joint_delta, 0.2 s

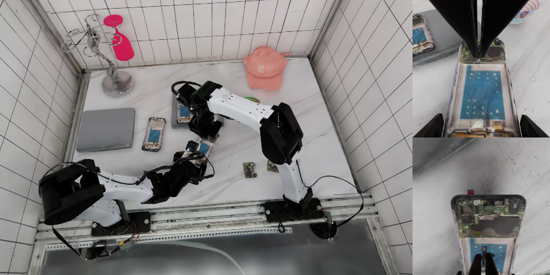R joints 45 119 103 -73 -2 77, 275 -10 101, -3 4 -100, -52 -85 -2, 3. L joints -69 82 22 25 -33 -22, 205 27 73, 74 -44 -50, -51 -86 0, 73. Camera -161 7 901, 47 -2 -88, -8 -100 -1

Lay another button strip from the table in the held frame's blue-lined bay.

R519539576450496516497 L500500500500500500459
